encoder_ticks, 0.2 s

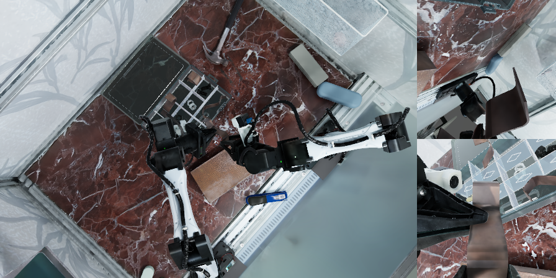R joints 55 71 48 -20 28 69, 264 -66 176, 75 26 -61, -18 -81 -57, 29. L joints -31 121 103 -53 55 -66, 321 -58 171, -28 -80 -54, 51 -60 62, 2. Camera 265 17 1157, 5 -5 -100, -74 -67 0
2678,2861,2598,1819,2363,2830,29,1690,3420,3224,1450,2679,1300,2

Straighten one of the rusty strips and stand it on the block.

2678,2867,2589,1845,2364,2829,0,1686,3421,3229,1446,2677,1303,0
